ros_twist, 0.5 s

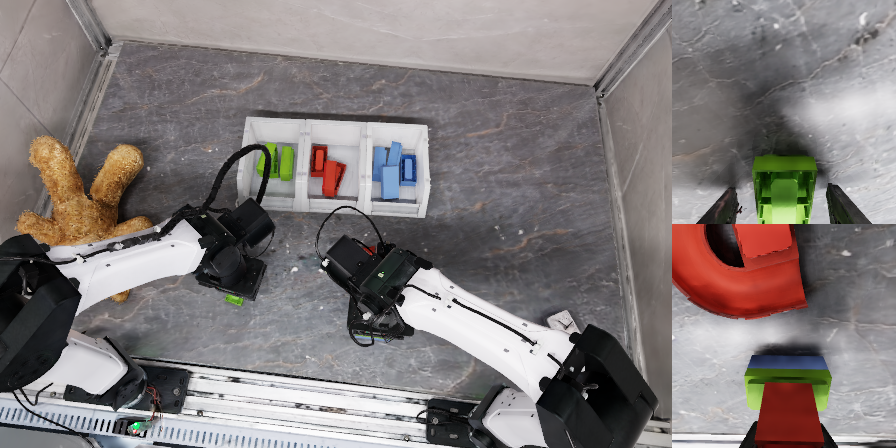R 142 -105 71, 0 0 -100, -2 -100 0, 31. L 197 150 21, 0 -1 -100, -19 -98 1, 56. Camera -28 -41 878, 39 3 -92, 11 -99 2

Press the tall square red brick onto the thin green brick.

right_twist: {linear: {x: 0.000, y: 0.000, z: 0.000}, angular: {x: 0.00, y: 0.00, z: 0.00}}
right_gripper: {position: 0.019}
left_twist: {linear: {x: -0.001, y: 0.002, z: -0.001}, angular: {x: 0.00, y: 0.00, z: 0.00}}
left_gripper: {position: 0.056}
